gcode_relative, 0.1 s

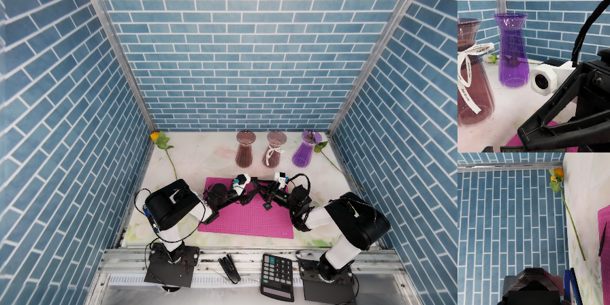R 283 -20 157, 48 88 -1, -2 0 -100, 35. L 280 -6 157, 57 -82 -2, -82 -57 0, 55. Camera -149 59 887, 63 7 -77, 10 -99 0

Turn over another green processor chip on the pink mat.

T1 G91 G1 X1.4 Y-1.0 Z1.0 A0.1 B-0.2 C-0.1 S0.0
T2 G91 G1 X-0.2 Y-0.1 Z0.4 A0.0 B0.0 C0.0 S51.4
